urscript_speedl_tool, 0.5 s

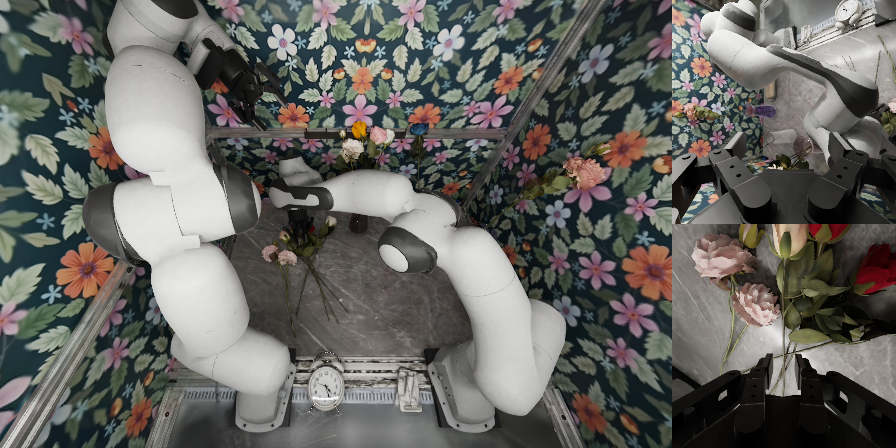R -141 792 531, 3 93 -36, 74 22 64, 24. L -158 312 583, 64 70 -30, -74 68 0, 85. Camera 916, 0 79 61, 100 0 0

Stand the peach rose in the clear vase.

speedl(in_tool([0.012, -0.002, 0.105, 0.00, -0.12, 0.00]), a=5) # right
rq_move(191) # right
speedl(in_tool([0.000, 0.000, 0.000, 0.00, 0.00, 0.00]), a=5) # left
rq_move(0) # left
